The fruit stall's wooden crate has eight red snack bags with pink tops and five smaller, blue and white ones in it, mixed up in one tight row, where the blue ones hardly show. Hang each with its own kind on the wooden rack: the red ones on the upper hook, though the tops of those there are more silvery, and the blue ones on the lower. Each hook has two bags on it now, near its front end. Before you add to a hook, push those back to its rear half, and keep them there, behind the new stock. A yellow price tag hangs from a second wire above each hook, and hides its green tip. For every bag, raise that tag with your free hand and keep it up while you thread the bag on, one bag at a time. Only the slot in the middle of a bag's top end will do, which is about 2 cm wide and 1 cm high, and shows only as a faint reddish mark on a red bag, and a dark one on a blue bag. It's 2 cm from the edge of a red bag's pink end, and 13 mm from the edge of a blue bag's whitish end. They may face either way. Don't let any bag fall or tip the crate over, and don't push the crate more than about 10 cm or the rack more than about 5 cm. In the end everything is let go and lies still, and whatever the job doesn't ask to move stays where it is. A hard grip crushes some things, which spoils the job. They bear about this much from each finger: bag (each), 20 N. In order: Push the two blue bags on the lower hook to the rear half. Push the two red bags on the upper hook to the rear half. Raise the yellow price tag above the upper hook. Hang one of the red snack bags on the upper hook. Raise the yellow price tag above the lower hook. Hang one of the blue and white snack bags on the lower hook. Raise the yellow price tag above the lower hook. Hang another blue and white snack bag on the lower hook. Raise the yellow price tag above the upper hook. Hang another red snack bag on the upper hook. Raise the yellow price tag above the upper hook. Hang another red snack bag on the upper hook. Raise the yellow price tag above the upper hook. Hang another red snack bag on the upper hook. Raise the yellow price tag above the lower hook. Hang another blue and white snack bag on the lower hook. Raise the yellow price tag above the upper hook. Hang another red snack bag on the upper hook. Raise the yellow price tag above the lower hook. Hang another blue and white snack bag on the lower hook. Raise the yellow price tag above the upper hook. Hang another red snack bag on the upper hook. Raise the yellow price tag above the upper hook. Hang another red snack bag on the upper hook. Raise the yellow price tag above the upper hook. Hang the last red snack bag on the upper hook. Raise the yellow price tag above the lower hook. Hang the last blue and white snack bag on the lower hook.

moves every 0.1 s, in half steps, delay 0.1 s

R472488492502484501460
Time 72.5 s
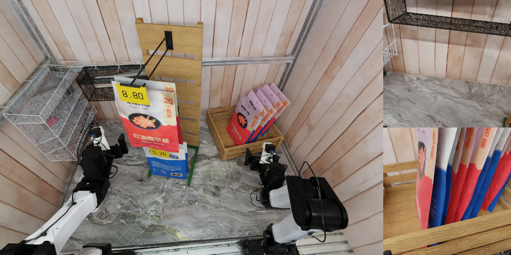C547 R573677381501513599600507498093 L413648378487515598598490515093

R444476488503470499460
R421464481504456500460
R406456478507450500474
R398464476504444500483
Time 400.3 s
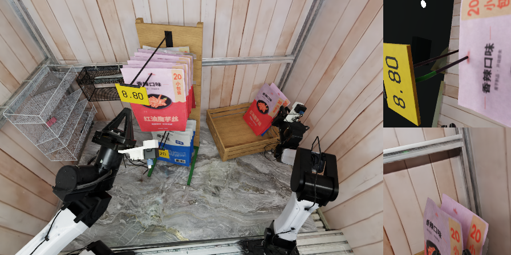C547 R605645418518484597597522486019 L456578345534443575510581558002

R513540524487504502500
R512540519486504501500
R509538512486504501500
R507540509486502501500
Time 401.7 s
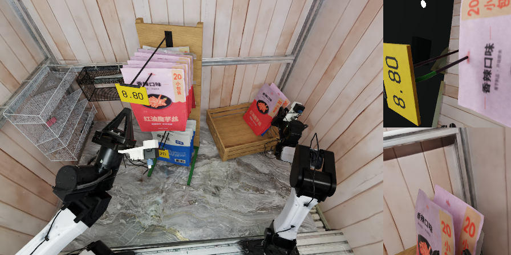C547 R607650421520489597596521483019 L456578345534443575510581558002

hold
R500498507 L507482516
R502496515 L512466531
R504496524503500499500 L518446541
R506498525 L518436541
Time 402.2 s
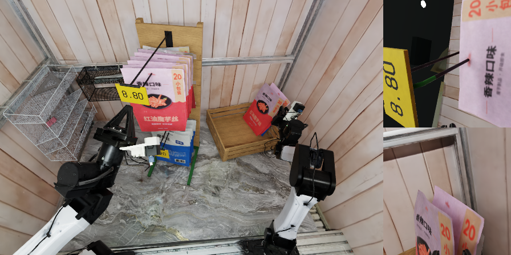C547 R607649422520488597596521483019 L458576348534443575510581558002

R504502524503498499500 L508456514
R504502524 L492462474
R504500524 L486470454498502499500
R504498524503498499500 L484468449496502502500
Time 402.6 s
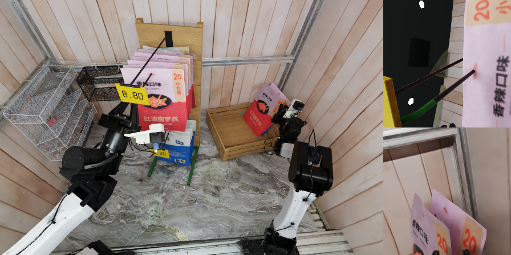C547 R608650426520487597596521483019 L460571351534444575510582557002

R504498524503498499500 L486472457493502508500
R504502524503498499500 L488474465491500511500
R491502518 L492482474488500516500
R479500511503494499500 L498490480483502520500
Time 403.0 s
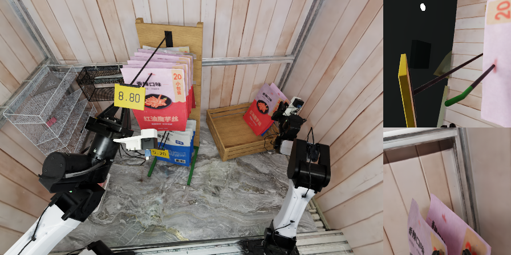C547 R610650430520486597596521483019 L457567344536445575509583556002

R471496506502492501500 L502494485482502522500
R467494508502490501500 L502496485481504524500
R460498520502478504500 L503498488483506525500
R456502530503468507500 L501498487484506523500
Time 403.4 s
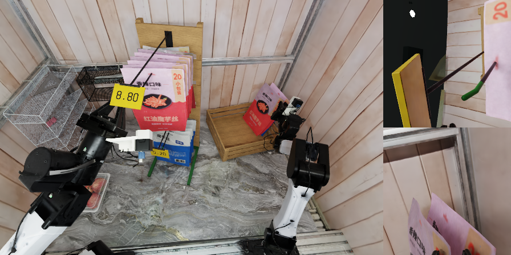C547 R609650431519486597597521484019 L457564342541454579502587549002

R458508540503460511500 L501498487486508524500
R456514542501454514500 L501500491486508524500
R452516541500450516500 L501498491486508524500
R450516537500448516500 L502500492487508522500
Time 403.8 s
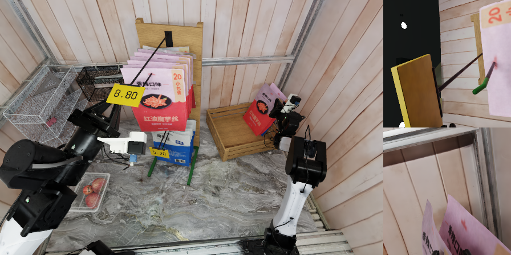C547 R606650438506484598597523498019 L456562340547462580496589545002

R455514524499458513500 L504504493490506517500
R463512511497470510500 L504506498490504517500
R470508503496480507500 L500502496490504517500
R473508502497484505500 L495488490494502517500
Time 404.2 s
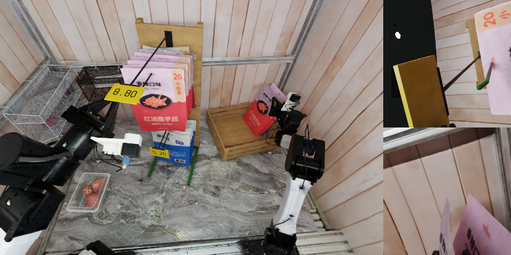C547 R603651441493482598595527512019 L456561339552470580490591541002

R476508502497486505500 L490484485498500515500
R477508503497488505500 L493488484498500515500
R480508502497490505500 L492488486499500513500
R482506503498492503500 L492488490499498513500
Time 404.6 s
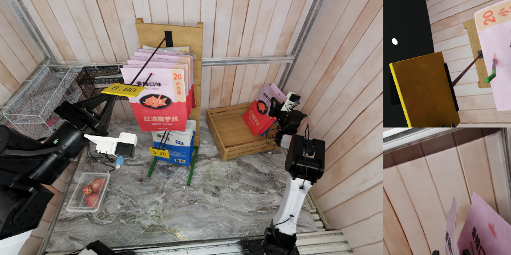C547 R602651441490483598595528515019 L455558337554474580484590540002

R485506502498494503500 L492490490499498513500
R487506502 L493494491498498511500
R490506501 L494498494498500508500
R492506502 L496500495
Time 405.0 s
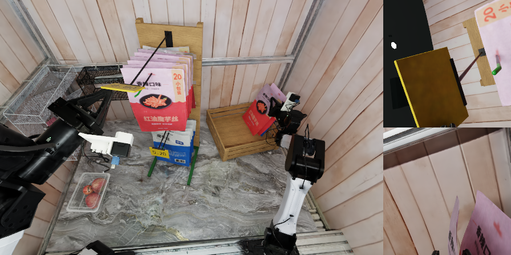C547 R601651441488483598594530517019 L454557336555477581480590540002

R495504501 L497500498
R497504501 L498498496
L498496496
L496494495
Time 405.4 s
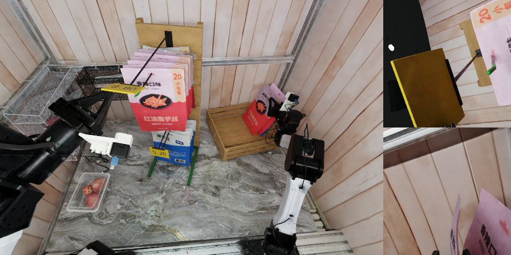C547 R600652442487483598594530518019 L454557336555479581478590538002

L498494496
L499496497
hold
hold
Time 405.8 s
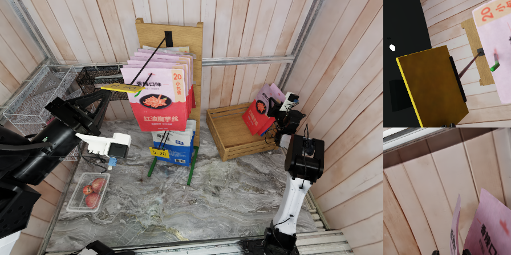C547 R600652442486483598594530518019 L454556335555478581478589539002

hold
R502502501500502500487
R502502501500500500487
R502502501500500500494
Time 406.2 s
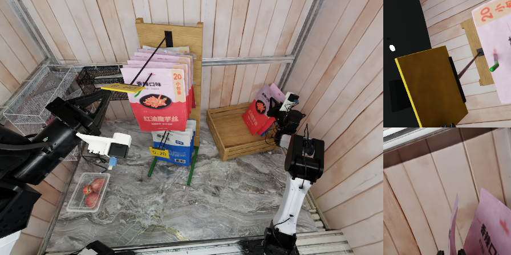C547 R600653442487484598594530517005 L454557336555479581478589539002

R499494497
R499488497
R499488497
R499488497
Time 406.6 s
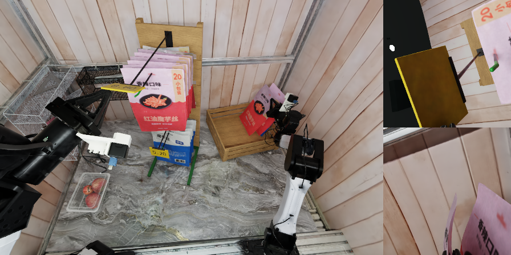C547 R600653442487485598594531517003 L454557336555479581478589539002

R499488497
R499488497
R499488497
R499488497
R499488497
R499490497
R501490498
R502490497
R504490498
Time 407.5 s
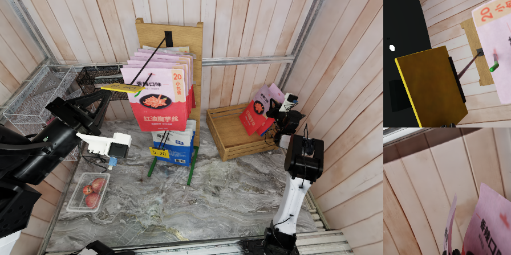C547 R600653442486485598593531518003 L454557336555479581478589539002

R504490498
R504490498
R504490498
R504490498
R504490498
R504492498
R504492498
R503492499
R503490499
R503492499
R503492499
R503492499
R503492499
R501470498
R501450498
R498410499
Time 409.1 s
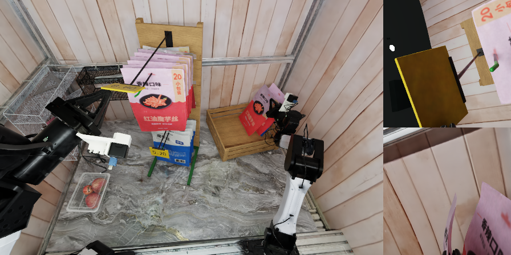C547 R600653442485485598593531519003 L454557336555479581478589539002

R493370500
R490332501507502497500
R490354501509502496500
R487358499507502497500
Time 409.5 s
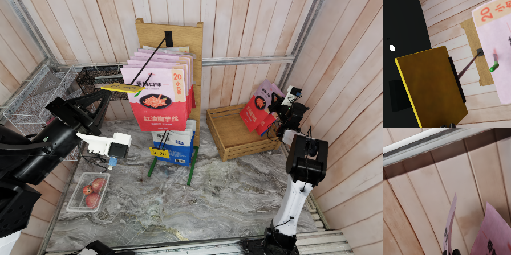C547 R599641442486485598593531518003 L454557336555479581478589539002

R483378497
R480382498496500500500
R469394470498496499500
R458406445502492497500
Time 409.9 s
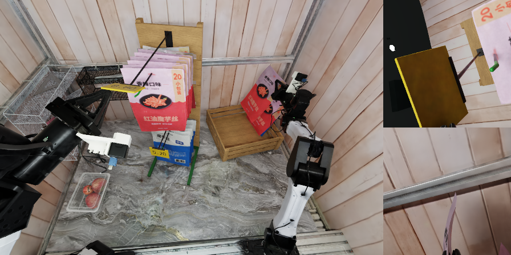C547 R597624442485484598593531519003 L454557336555479581478589539002

R453426430502490497500
R447450424502488497500
R444470427500484496500
R440480425499482497500
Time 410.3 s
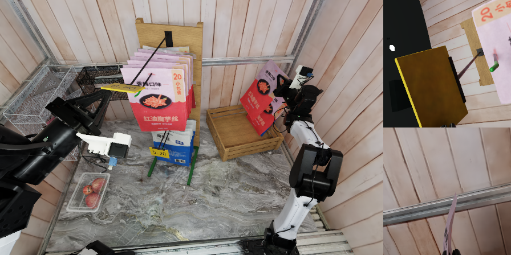C547 R592613432482482597593529522003 L454557336555479581478589539002

R454478444502486497500
R452468441505486496500
R450460432508484495500
R442462421508482495500
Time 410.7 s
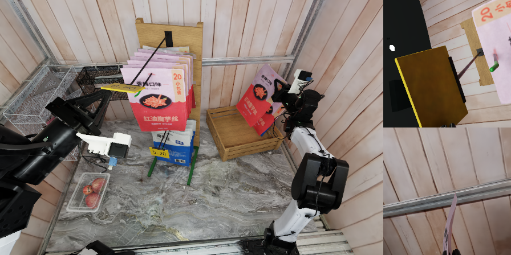C547 R586612423477483596592529527003 L454557336555479581478589539002

R452462436508486495500
R451462438508486495500
R450466435507484497500
R446474423505484496500
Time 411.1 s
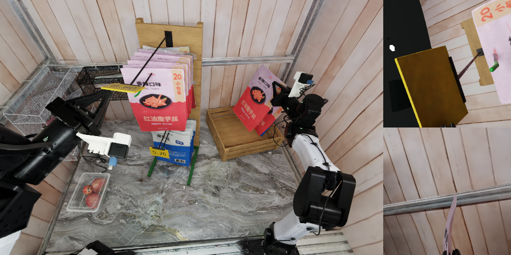C547 R579607412471481594590527534003 L454557336555479581478589539002

R454478440504486498500
R454476440504486498500
R453480439502486497500
R449488430499484497500
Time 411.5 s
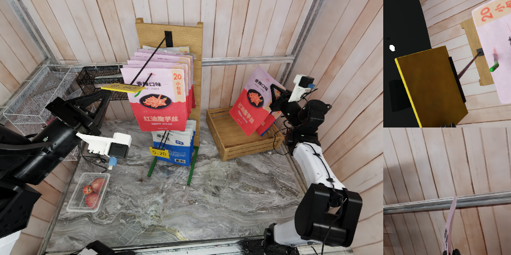C547 R573603402465478591588524540003 L454557336555479581478589539002

R458490445498486499500
R457490444498486499500
R457494444497486498500
R450500435494484499500
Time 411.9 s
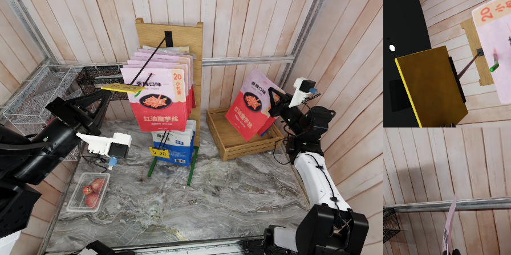C547 R567599391459475588586521546003 L454557336555479581478589539002

R460502450494486499500
R461498449494488499500
R459502448492488498500
R454506440489486498500
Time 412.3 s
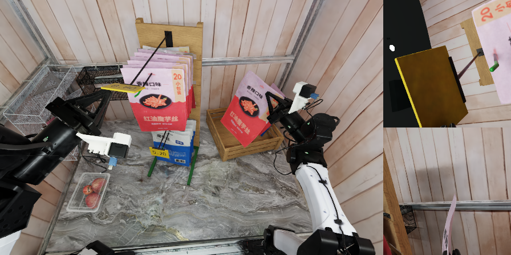C547 R560595379453474584583519552003 L454557336555479581478589539002

R462508454491488499500
R465508453492488498500
R462512454489488498500
R457514444488488497500
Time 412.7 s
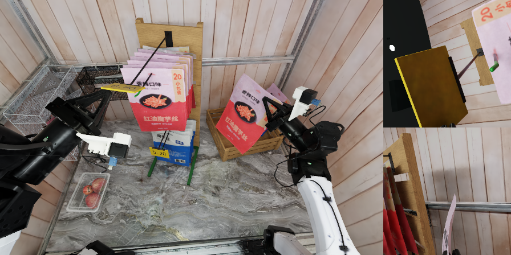C547 R554592370448473581580517557003 L454557336555479581478589539002

R465512458489490498500
R466510456490490497500
R465514458489490496500
R457514451489490496500
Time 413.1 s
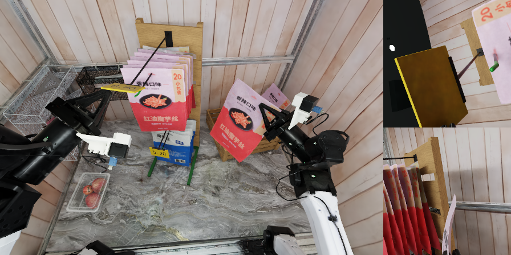C547 R548589359442472577576516563003 L454557336555479581478589539002

R469514463490494497500
R470508464491494495500
R470506468491496495500
R459502459491494495500
